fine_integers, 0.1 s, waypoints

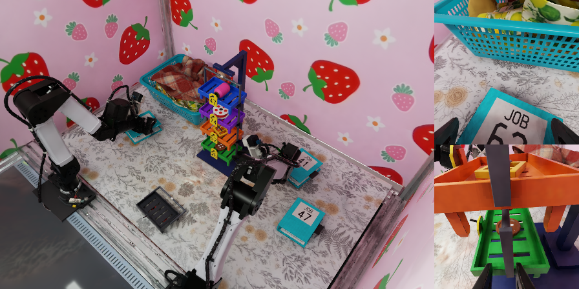R 441 -90 85, -4 98 -20, 100 2 -7, 25. L 370 331 63, 85 22 -48, 23 -97 -4, 95. Camera -173 -534 1025, 49 43 -76, 65 -76 -1
44116,-8966,8519,-13664,-13220,-10306,2543,37008,33103,6305,-25681,-2675,-15099,9540

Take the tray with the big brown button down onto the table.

44504,-8883,10403,-13601,-13708,-10943,2610,37015,33105,6319,-25676,-2675,-15105,9540
